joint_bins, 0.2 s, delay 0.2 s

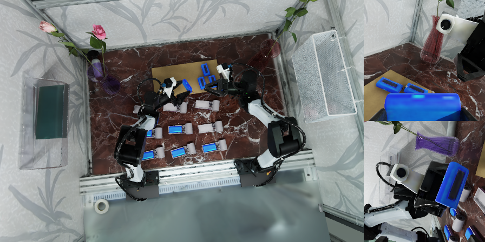R joints 10 107 57 36 -71 67, 394 -79 203, 16 98 -9, 16 -11 -98, 74. L joints -19 116 53 59 45 -12, 423 26 160, 42 -91 -6, -87 -42 27, 68. Camera 108 72 1103, 16 -2 -99, -11 -99 0

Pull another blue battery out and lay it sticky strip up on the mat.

129 128 128 130 131 137 202 127 135 131 138 129 125 149
